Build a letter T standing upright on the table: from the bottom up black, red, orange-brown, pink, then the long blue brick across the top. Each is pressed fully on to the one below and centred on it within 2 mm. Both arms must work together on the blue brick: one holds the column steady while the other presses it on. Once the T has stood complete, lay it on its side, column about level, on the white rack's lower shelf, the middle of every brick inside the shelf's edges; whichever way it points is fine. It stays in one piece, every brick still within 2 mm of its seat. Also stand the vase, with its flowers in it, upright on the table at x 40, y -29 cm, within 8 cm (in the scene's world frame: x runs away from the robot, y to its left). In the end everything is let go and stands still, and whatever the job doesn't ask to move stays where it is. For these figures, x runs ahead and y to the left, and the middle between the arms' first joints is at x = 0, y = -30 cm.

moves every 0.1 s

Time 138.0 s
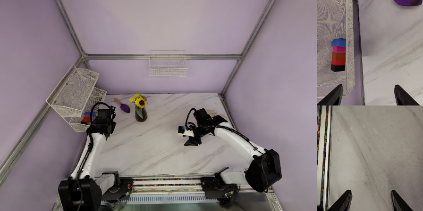C550 R539687334446584497501505600056 L416676358461571559585553492073

L553505523526528474512
L553499530527528474508
L551492537529527474512
L551488539530527473509
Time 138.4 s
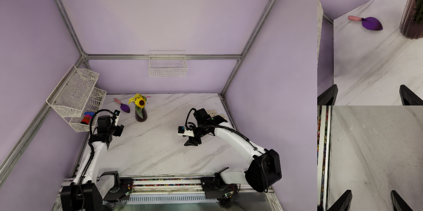C550 R539687334446584497501505600056 L430683363495565576593532479088

L547482539531526473506
L543479537531526473500
L538475532531526473500
L535470528532527474500
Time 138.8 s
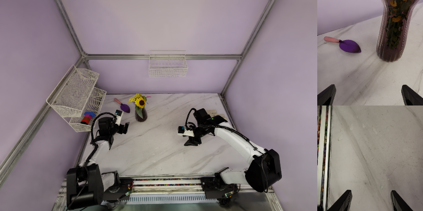C550 R539687334446584497501505600056 L440687372526548584593509465091

L530466522532525477500
L527464516531524480500
L522463510529520484500
L517464505526517488500
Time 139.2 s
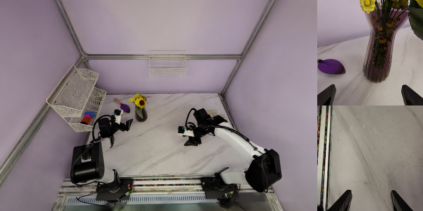C550 R539687334446584497501505600056 L446686379549524584587495451091

L514467501523515490500
L512470499521513491500
L509475497517510495500
L507477494514507498500
